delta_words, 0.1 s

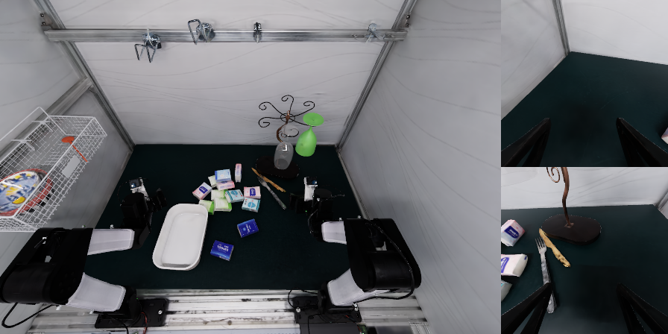R 218 723 449, -13 51 85, 99 9 10, 89. L -416 693 434, -32 37 87, 94 2 33, 89. Camera 793, 0 77 64, 100 0 0

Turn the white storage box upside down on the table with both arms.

R left 7 down 1 near 5 tipnear 1 ccw 2 L left 1 up 5 near 1 tipaway 0 close 39
